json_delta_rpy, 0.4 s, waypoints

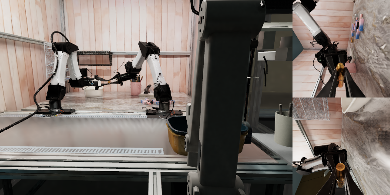R 352 74 141, -17 94 -28, 3 -28 -96, 20. L 318 80 141, 17 -99 -1, -3 1 -100, 19. Camera -974 -237 278, 98 3 -19, 3 -100 0

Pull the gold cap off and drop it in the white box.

{"right": {"position": {"x": -0.1, "y": -0.2, "z": -1.2}, "rotation": {"roll": 0.0, "pitch": 0.0, "yaw": -0.5}, "grip": 0.40}, "left": {"position": {"x": 0.0, "y": 0.0, "z": 2.1}, "rotation": {"roll": -0.1, "pitch": -1.0, "yaw": 0.0}, "grip": 0.00}}
